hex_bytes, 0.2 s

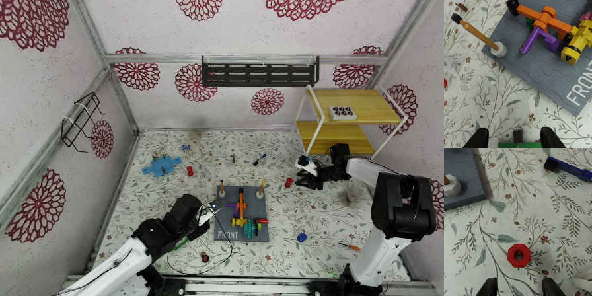R 320 754 465, -65 71 26, 37 -1 93, 42. L -73 694 285, 35 75 56, 51 35 -79, 43. Camera 833, -1 76 65, 100 1 0

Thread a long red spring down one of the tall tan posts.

81682B89178C7FD8078A4800800800800800800895
